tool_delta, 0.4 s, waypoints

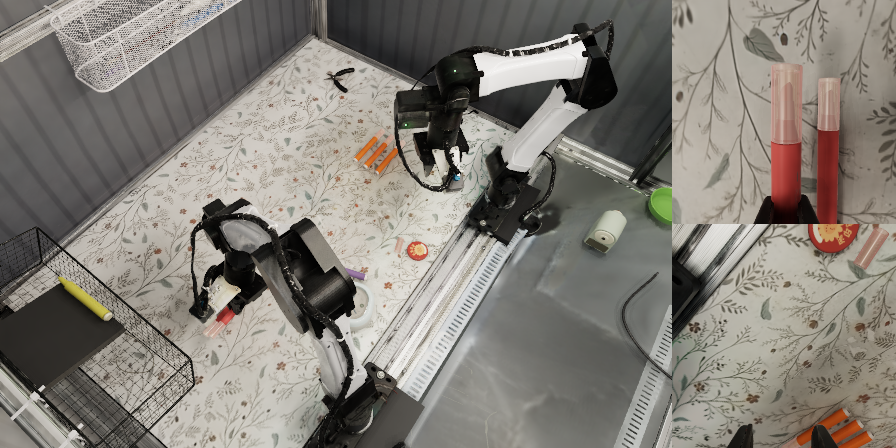R 215 843 688, 2 100 -3, -99 2 -16, 30. L -201 941 412, -20 94 -28, -81 1 59, 14. Camera 998, 0 84 55, 100 0 0

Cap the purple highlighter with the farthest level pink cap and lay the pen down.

R514527511493508516501 L494500508500500500486
